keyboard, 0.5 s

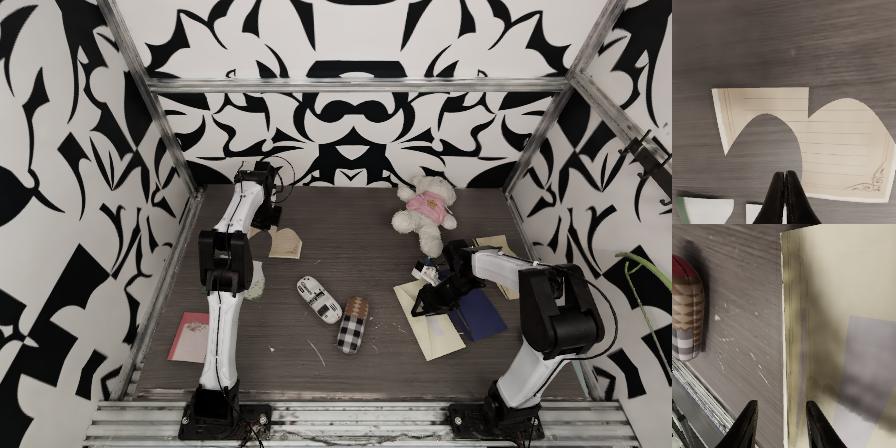R 235 863 379, -54 83 -16, 79 56 24, 32. L -213 842 648, -7 99 15, 99 9 -11, 0. Camera 904, 1 78 62, 100 -1 0

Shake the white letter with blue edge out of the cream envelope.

R> d1 L> d31 f23 s3 k2
